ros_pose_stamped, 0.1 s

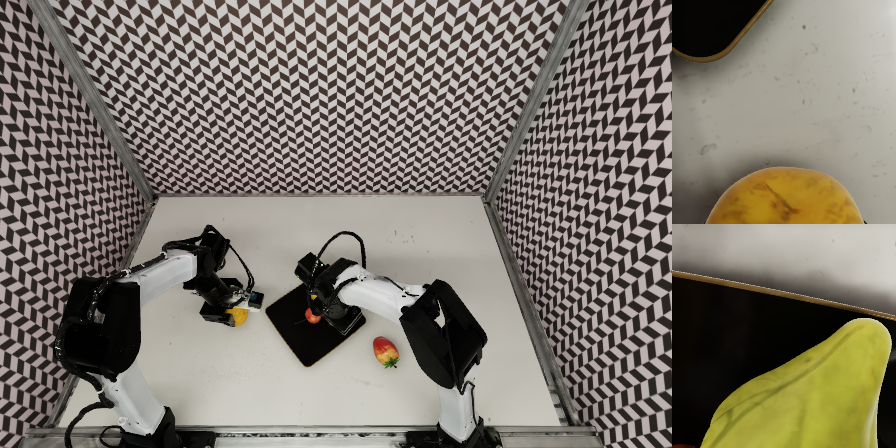R 280 -59 43, 16 -4 -99, -66 -75 -7, 60. L 298 207 30, -6 -25 -97, -98 18 1, 55. Camera -112 -58 886, 64 0 -77, 0 -100 0
right_pose: {position: {x: 0.2796, y: -0.0590, z: 0.0428}, orientation: {x: -0.932, y: 0.352, z: -0.083, w: 0.008}}
right_gripper: {position: 0.0598}
left_pose: {position: {x: 0.2977, y: 0.2066, z: 0.0299}, orientation: {x: 0.634, y: -0.762, z: 0.079, w: 0.102}}
left_gripper: {position: 0.0553}

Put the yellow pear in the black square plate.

right_pose: {position: {x: 0.2822, y: -0.0580, z: 0.0428}, orientation: {x: -0.931, y: 0.351, z: -0.095, w: 0.015}}
right_gripper: {position: 0.0187}
left_gripper: {position: 0.0148}
